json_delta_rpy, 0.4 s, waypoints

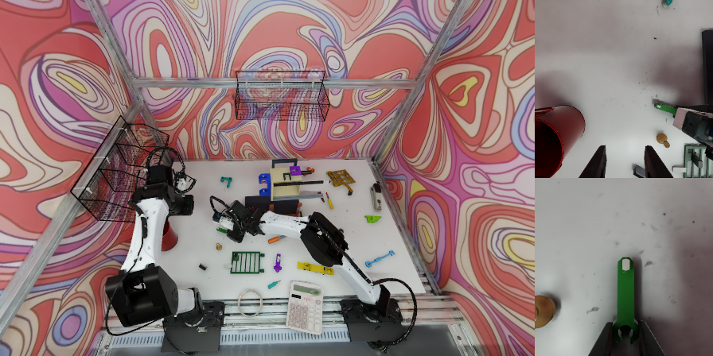R 301 211 15, 18 55 -81, 95 -31 0, 20. L 309 347 201, 40 -4 -91, -1 -100 5, 30. Camera -123 65 890, 64 -2 -77, -2 -100 1

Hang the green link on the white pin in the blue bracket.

{"right": {"position": {"x": 3.1, "y": -19.5, "z": 43.5}, "rotation": {"roll": -7.3, "pitch": -11.3, "yaw": 13.3}, "grip": 0.00}, "left": {"position": {"x": -0.1, "y": 0.9, "z": 0.0}, "rotation": {"roll": 0.0, "pitch": 0.1, "yaw": 0.1}}}
